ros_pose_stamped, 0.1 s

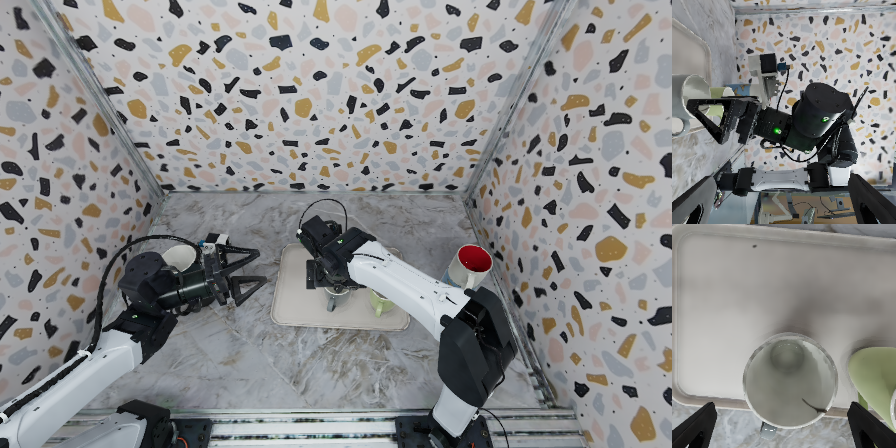R 311 -72 135, 34 0 -94, 2 -100 1, 93. L 262 93 266, 35 -94 -2, 3 -1 100, 94. Camera -59 -55 792, 64 -2 -77, -1 -100 2
right_pose: {position: {x: 0.3112, y: -0.0718, z: 0.1352}, orientation: {x: 0.985, y: 0.013, z: 0.171, w: 0.001}}
right_gripper: {position: 0.0934}
left_pose: {position: {x: 0.2618, y: 0.0932, z: 0.2663}, orientation: {x: 0.700, y: 0.135, z: 0.118, w: 0.691}}
left_gripper: {position: 0.0937}

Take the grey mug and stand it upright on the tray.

right_pose: {position: {x: 0.2977, y: -0.0760, z: 0.1544}, orientation: {x: 0.986, y: 0.003, z: 0.167, w: 0.003}}
right_gripper: {position: 0.0946}
left_pose: {position: {x: 0.2616, y: 0.0931, z: 0.2663}, orientation: {x: 0.700, y: 0.136, z: 0.117, w: 0.691}}
left_gripper: {position: 0.0942}
